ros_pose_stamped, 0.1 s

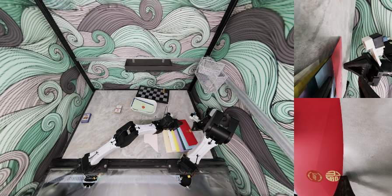R 256 -456 15, -5 36 -93, 21 -91 -36, 0. L 287 -344 45, 21 -91 -35, 9 -34 94, 44. Camera -59 -63 801, 65 0 -76, 0 -100 0
right_pose: {position: {x: 0.2556, y: -0.4560, z: 0.0150}, orientation: {x: -0.977, y: -0.108, z: 0.006, w: 0.183}}
right_gripper: {position: 0.0000}
left_pose: {position: {x: 0.2873, y: -0.3442, z: 0.0452}, orientation: {x: 0.817, y: 0.099, z: 0.061, w: 0.565}}
left_gripper: {position: 0.0440}

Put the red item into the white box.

right_pose: {position: {x: 0.2505, y: -0.4548, z: 0.0084}, orientation: {x: -0.977, y: -0.109, z: 0.020, w: 0.183}}
left_pose: {position: {x: 0.2903, y: -0.3637, z: 0.0397}, orientation: {x: 0.822, y: 0.105, z: 0.058, w: 0.556}}
left_gripper: {position: 0.0397}
